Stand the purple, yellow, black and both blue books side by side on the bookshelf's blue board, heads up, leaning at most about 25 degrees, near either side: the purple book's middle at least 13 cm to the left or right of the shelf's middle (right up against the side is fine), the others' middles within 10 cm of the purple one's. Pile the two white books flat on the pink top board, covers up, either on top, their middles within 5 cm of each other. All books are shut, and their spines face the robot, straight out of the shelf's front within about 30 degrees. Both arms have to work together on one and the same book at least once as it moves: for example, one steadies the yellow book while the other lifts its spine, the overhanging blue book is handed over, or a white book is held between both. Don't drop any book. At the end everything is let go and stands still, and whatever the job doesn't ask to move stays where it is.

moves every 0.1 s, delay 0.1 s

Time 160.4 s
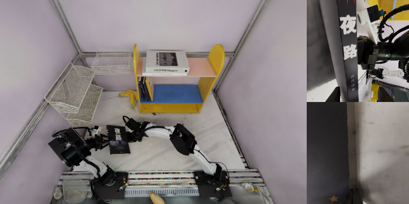C551 R457725337445583495579554531000 L436697330584538538537408511042

R499502493500497500500 L499492501
R499502493 L499492501499499497500
R499502493 L499492501499499497500
R499502493 L499492501499499497500
R499502493 L500493501499499497500
R499502493 L500495501499499498500
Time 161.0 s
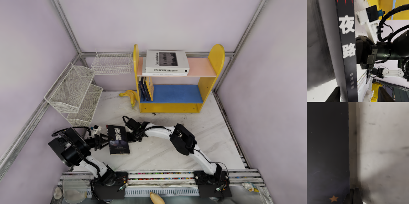C551 R456725337445583495578554531000 L436696330585538537537408511042

R499502494 L500497500
R499502494 L500497501
R499502494 L500498500
R500502494 L501498501
R500502494
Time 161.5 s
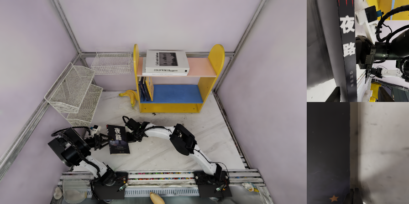C551 R456725337445583495578553532000 L436696330585538537536408512042

R500502494
R500502494
R500502494
R500502495 L500502503499499503500
R500502495 L499505506499498507500
R500502495 L498506509499498514500
R500502495 L498508512500498521500
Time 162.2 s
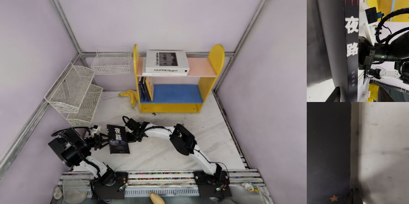C551 R456725337445583495578553532000 L436695330584539538536408515042

R500502495 L498511512500499525500
R500502495 L498515511497498527500
R500502495 L498519507495498526500
R500502495 L498520504493498525500
R500502495 L496521502493498521494
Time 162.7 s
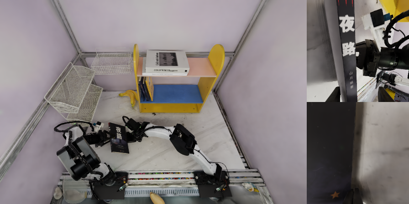C551 R456725337445583495578553532000 L439694332573559535557419517042

R500502495 L494521501494498519494
R500502495 L492519501496498515493
R500502495 L492516501498499513500
R500502495 L491513503500499510465
R500502495 L491511504501500509466
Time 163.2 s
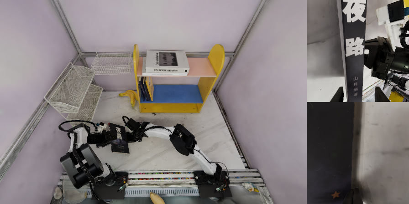C551 R456725337445583495578553533000 L441698331565570529566429524025

R500502495 L492509505503500508485
R500502495 L500502509506500502490
R500502495 L501501510507500501491
R500502495 L501500510507500501491
R500502495 L501500510507500501491
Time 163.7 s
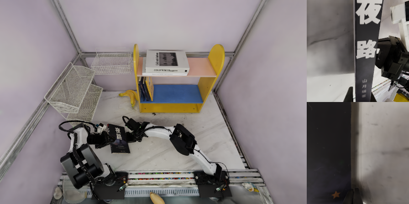C551 R456725337445583495578553532000 L438700329560576526571435527010

R504500495 L504494501503501498491
R507498495 L506487492499502495491
R513493497 L499477493501502496491
R519488499 L491469496502501497491
R521486500497499498500 L482472506507500501491
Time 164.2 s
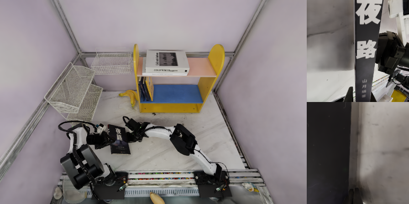C551 R456725337444583496577554534000 L439697327562575523569433529010

R521482502497500498500 L477478514511500505491
R518482501497500498500 L483489513509501505491
R516483501 L488495510507501504491
R513483502 L492498508506501503491
R512483502 L492498508506501503491
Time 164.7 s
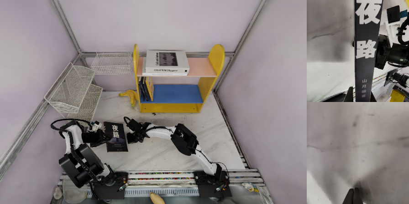C551 R458725336444583495577554535000 L435691328562574526569433526010

R512483502 L492498508506500503491
R512482503 L491498509506500503491
R510483503 L492499509505500503491
R503484504 L493499508505500503491
R496484504501500505500 L496500506504500502491
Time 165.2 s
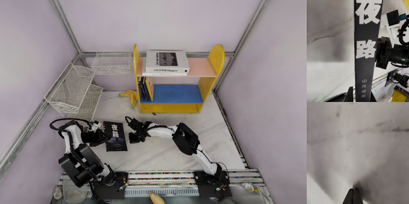C551 R463725335449586492580550532000 L434690329561574528570433524010

R492484503502499506500 L497500503
R491486503502499506500 L499500502
R491490504502500505500
R493494504502500504500
R495496503
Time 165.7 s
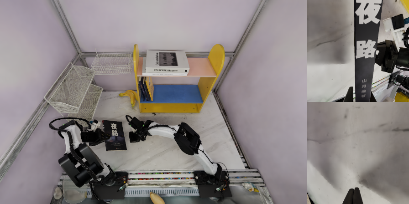C551 R463722335447584492579553533000 L433690330560574530571433522010

R497498502
R498499501
hold
hold
hold
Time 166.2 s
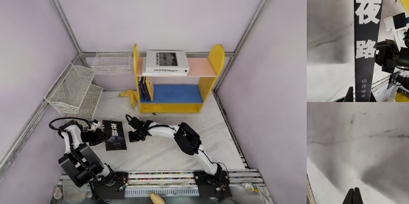C551 R462721336445583493577554533000 L433690330560574530571433522010

R509497502501499501500 L496501505502499502491
R517494503502499503500 L491502511504498504491
R541492503502498502500 L494497524513495509491
R559491503502498502500 L498491535520492513491
R574492501501498500500 L517478539527491515491
R581494499500497499500 L533469539530489513491
